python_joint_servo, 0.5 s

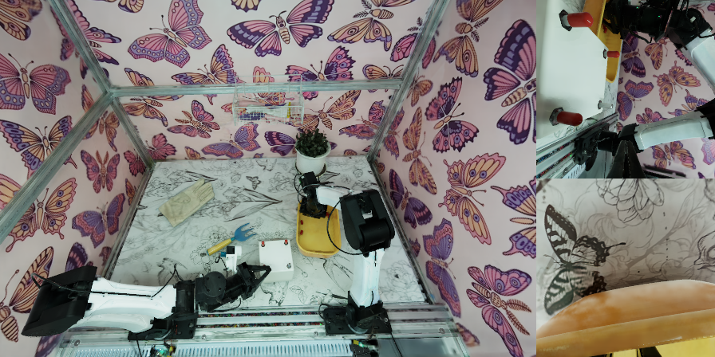R joints 16 115 72 -35 10 31, 397 -222 16, 25 -9 -96, -29 -96 1, 20. L joints -80 66 17 36 -18 -94, 113 -27 169, 48 -85 -22, 11 -20 97, 0. Camera -134 -38 874, 65 0 -76, -2 -100 -2
right.servo_j([0.273, 1.999, 1.263, -0.610, 0.172, 0.544])
right.gripper.move(0.020)
left.servo_j([-1.390, 1.155, 0.294, 0.631, -0.320, -1.634])
left.gripper.move(0.000)

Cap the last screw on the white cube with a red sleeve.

right.servo_j([0.271, 2.008, 1.279, -0.611, 0.174, 0.544])
right.gripper.move(0.019)
